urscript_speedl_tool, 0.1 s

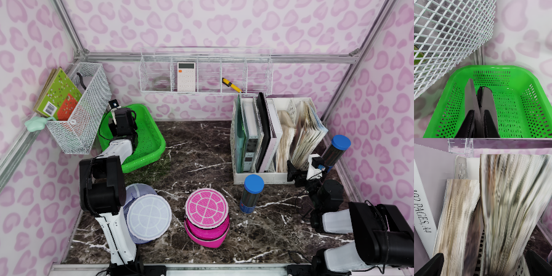R 357 722 480, -12 4 99, 99 -4 13, 91. L -388 690 678, -53 34 78, 84 4 54, 12. Camera 885, -1 77 64, 100 1 0

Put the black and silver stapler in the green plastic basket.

speedl(in_tool([0.000, 0.000, 0.000, 0.00, 0.00, 0.00]), a=5) # right
rq_move(0) # right
speedl(in_tool([-0.137, -0.004, 0.098, 0.02, -0.02, 0.01]), a=5) # left
rq_move(255) # left
